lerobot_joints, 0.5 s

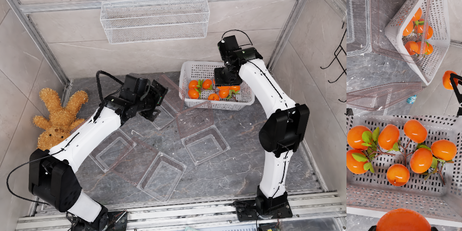R joints 14 114 115 -65 9 13, 468 -218 220, 45 -4 -89, -5 -100 2, 46. L joints -30 91 77 -27 13 -79, 378 41 240, 52 -56 -65, 45 -47 76, 92. Camera -126 24 889, 55 -2 -83, -7 -100 -2
{"right_j1.pos": 13.9, "right_j2.pos": 113.8, "right_j3.pos": 114.6, "right_j4.pos": -64.9, "right_j5.pos": 9.0, "right_j6.pos": 13.5, "right_grip.pos": 50, "left_j1.pos": -29.8, "left_j2.pos": 91.1, "left_j3.pos": 77.0, "left_j4.pos": -27.1, "left_j5.pos": 13.1, "left_j6.pos": -79.0, "left_grip.pos": 100}

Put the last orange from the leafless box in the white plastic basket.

{"right_j1.pos": 11.4, "right_j2.pos": 125.7, "right_j3.pos": 118.8, "right_j4.pos": -60.5, "right_j5.pos": 10.1, "right_j6.pos": 15.2, "right_grip.pos": 45, "left_j1.pos": -29.8, "left_j2.pos": 91.1, "left_j3.pos": 77.0, "left_j4.pos": -27.1, "left_j5.pos": 13.1, "left_j6.pos": -79.0, "left_grip.pos": 100}
